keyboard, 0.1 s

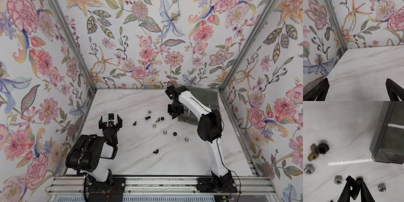R 156 794 526, 1 100 0, 99 -1 -11, 17. L -272 747 488, -29 5 96, 94 23 27, 95. Camera 890, 0 77 64, 100 0 0

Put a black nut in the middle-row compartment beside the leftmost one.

R> d24 r2 w13 e2 x17
